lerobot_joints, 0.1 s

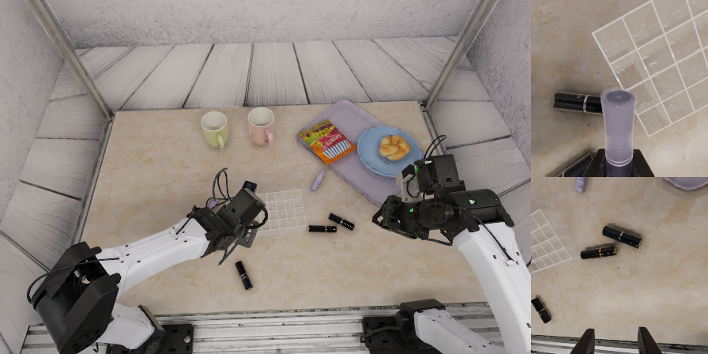R joints 6 60 61 -70 -14 24, 210 -244 195, 32 28 -90, -23 -91 -36, 31. L joints -48 87 52 -30 -14 -21, 260 83 83, 46 -15 -88, -38 -92 -5, 15. Camera -83 26 873, 53 -1 -85, -3 -100 -1
{"right_j1.pos": 5.7, "right_j2.pos": 59.8, "right_j3.pos": 60.8, "right_j4.pos": -70.2, "right_j5.pos": -14.4, "right_j6.pos": 24.4, "right_grip.pos": 33, "left_j1.pos": -47.6, "left_j2.pos": 86.6, "left_j3.pos": 51.5, "left_j4.pos": -29.9, "left_j5.pos": -13.7, "left_j6.pos": -21.4, "left_grip.pos": 16}

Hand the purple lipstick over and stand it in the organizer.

{"right_j1.pos": 4.2, "right_j2.pos": 63.9, "right_j3.pos": 61.8, "right_j4.pos": -70.7, "right_j5.pos": -26.1, "right_j6.pos": 28.0, "right_grip.pos": 33, "left_j1.pos": -51.9, "left_j2.pos": 82.6, "left_j3.pos": 49.3, "left_j4.pos": -22.9, "left_j5.pos": -18.4, "left_j6.pos": -11.7, "left_grip.pos": 0}
